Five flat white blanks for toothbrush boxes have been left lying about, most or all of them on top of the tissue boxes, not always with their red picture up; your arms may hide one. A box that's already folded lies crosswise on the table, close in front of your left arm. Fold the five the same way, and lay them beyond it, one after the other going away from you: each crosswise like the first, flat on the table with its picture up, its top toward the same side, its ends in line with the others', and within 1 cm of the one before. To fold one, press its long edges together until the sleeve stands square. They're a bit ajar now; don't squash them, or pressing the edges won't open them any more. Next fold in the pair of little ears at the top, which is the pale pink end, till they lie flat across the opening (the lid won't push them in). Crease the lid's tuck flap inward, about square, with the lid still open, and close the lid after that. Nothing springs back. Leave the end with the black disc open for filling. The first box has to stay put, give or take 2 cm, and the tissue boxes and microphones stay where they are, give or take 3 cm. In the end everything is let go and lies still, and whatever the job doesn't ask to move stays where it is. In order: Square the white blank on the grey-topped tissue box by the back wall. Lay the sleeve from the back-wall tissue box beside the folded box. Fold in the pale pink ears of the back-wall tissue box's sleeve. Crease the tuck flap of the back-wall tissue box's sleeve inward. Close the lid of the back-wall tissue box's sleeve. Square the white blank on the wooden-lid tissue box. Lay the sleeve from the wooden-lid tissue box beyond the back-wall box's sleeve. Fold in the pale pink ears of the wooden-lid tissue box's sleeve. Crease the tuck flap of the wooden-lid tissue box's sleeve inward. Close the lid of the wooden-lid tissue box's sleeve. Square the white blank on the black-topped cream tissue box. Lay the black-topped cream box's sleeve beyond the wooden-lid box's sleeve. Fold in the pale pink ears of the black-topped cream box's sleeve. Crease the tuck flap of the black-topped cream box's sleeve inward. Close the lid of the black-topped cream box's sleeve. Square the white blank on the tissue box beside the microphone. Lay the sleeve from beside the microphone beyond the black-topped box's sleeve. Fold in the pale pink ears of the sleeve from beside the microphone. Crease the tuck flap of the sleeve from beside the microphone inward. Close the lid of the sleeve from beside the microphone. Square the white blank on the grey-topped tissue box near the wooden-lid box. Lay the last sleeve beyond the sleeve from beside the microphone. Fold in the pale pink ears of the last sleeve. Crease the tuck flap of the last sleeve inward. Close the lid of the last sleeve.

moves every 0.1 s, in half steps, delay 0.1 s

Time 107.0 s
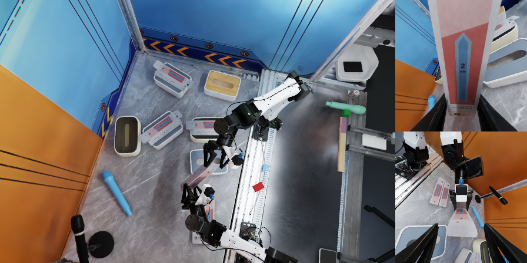C573 R508746290462548421424435497079 L486778277474529592577564502048

hold
hold
R502504501
R502504501
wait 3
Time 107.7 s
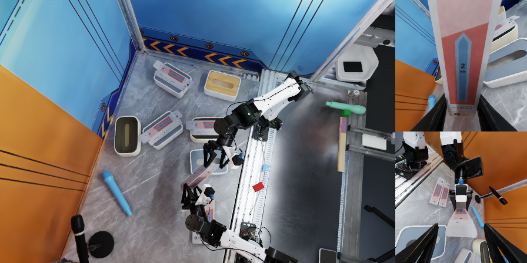C573 R508746290462548421424435496079 L486778277473528592577564502048

hold
R504496501485490498500
R509492502472480496500
R503498510472484496500
R491494517475492499500
R495484510482496501491
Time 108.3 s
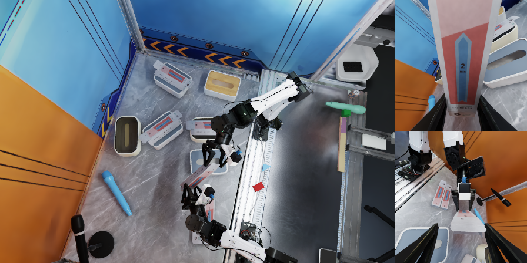C573 R508751292467543416422437498080 L486778277474528592577564502048

R499478502486496502491
R503474497490496503494
R504480499492498500500
R504482501494498500500
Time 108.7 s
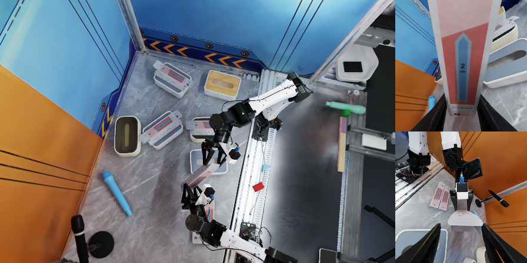C573 R507750292467540414423436499071 L486778277474528592577564502048

R504484501494498500500
R502486501496500499491
R501490502496500499491
R500496500498500499495
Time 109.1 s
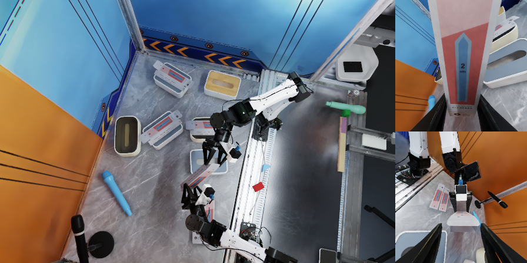C573 R508748292468538413423436501063 L486778277474528592577564502048

hold
hold
hold
R500500500500500500461
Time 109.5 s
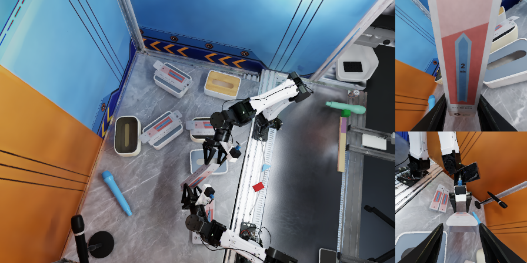C573 R508748292468537413423436501063 L486778277474528592577564502048

R500500500501500502461
R500502500502500499479
hold
hold
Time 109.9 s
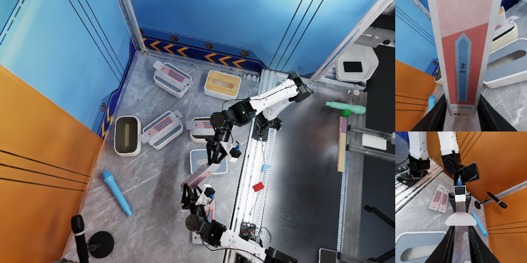C573 R508748292468537413423436501024 L486778277474528592577564502048

hold
R494506495
R488508489501502502500
R485514484
R482520480502502499500
R484520482
R488518489
